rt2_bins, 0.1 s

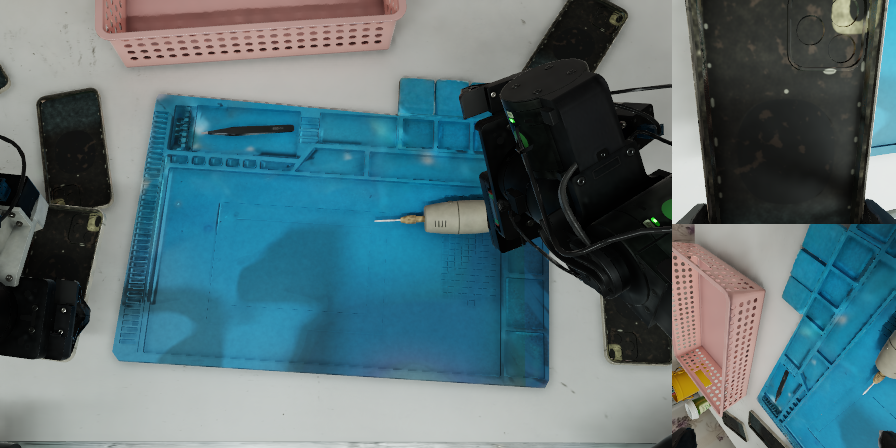R 300 -140 187, 62 24 -75, -70 -27 -66, 86. L 166 261 108, 22 -16 -96, -15 -98 13, 70. Camera -5 -6 859, 32 0 -95, 0 -100 0

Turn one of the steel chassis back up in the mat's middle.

0 128 130 134 129 115 134 0 131 119 136 115 124 124 169
